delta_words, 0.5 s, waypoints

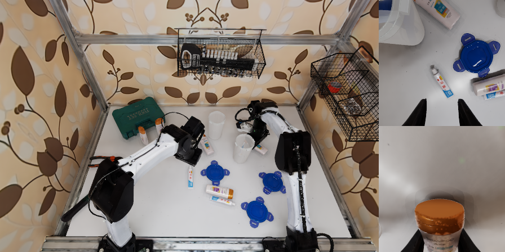R 318 873 580, 6 100 -7, 74 0 68, 41. L 1 757 434, 19 96 22, 87 -6 -49, 39. Camera 887, -1 78 63, 100 1 0

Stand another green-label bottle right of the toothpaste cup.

R right 14 up 40 near 8 tipnear 1 ccw 1 tipright 1 close 6 L left 6 down 51 near 27 ccw 22 tipleft 3 close 1
